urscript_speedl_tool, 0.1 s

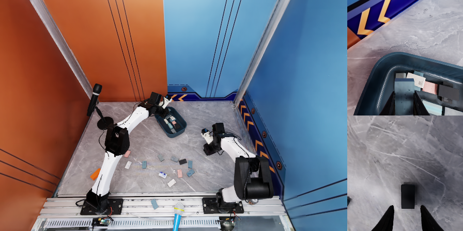R 210 824 420, -15 95 28, 90 1 44, 38. L -53 773 690, 47 72 51, 73 0 -68, 23. Camera 874, 0 76 64, 100 1 0

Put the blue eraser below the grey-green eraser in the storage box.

speedl(in_tool([0.000, 0.000, 0.000, 0.01, -0.02, 0.00]), a=5) # right
rq_move(150) # right
speedl(in_tool([-0.004, 0.002, 0.002, -0.01, 0.03, 0.00]), a=5) # left
rq_move(225) # left
